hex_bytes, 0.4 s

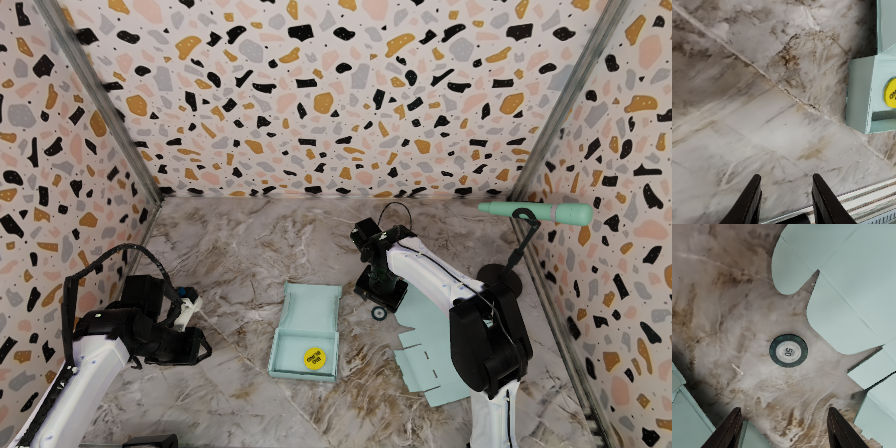R 96 781 413, 0 100 2, 85 2 -52, 59. L -293 742 279, 29 94 20, 96 -28 -8, 34. Camera 859, -1 76 65, 100 1 0

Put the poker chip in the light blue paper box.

81780480780380380C5D9800800800800800800A21
